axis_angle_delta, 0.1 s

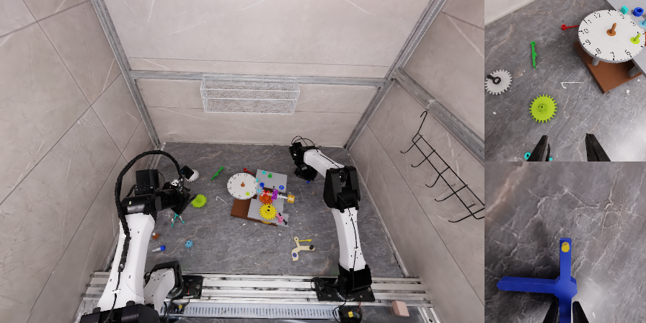R 492 -285 25, 14 -49 -86, -60 -73 32, 13. L 257 260 223, 59 -45 -67, -62 -78 -1, 32. Camera -119 83 849, 65 -1 -76, 1 -100 3

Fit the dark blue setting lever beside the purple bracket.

right position: -0.1 0.1 0.5; rotation: 0.88 -0.09 0.46 0.2; gripper: 0.0
left rotation: -0.60 0.70 -0.37 0.1; gripper: 3.1
